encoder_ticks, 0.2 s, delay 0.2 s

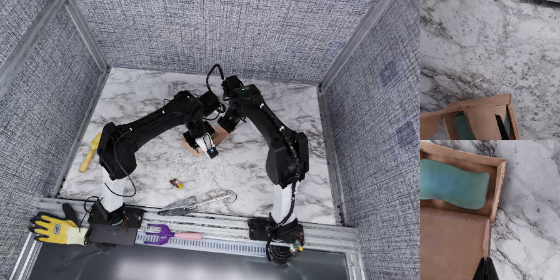R joints 27 117 103 -66 -10 -33, 371 -79 126, 9 24 -97, 88 -48 -4, 1. L joints -42 118 106 -75 16 101, 268 -6 135, -14 -24 -96, -59 80 -12, 5. Camera -106 -50 915, 46 3 -89, 9 -100 2
2355,3377,3222,1300,1934,1669,1,1566,3386,3256,1194,2234,3197,5

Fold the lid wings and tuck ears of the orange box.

2352,3371,3205,1307,1937,1646,0,1565,3411,3268,1160,2237,3236,1
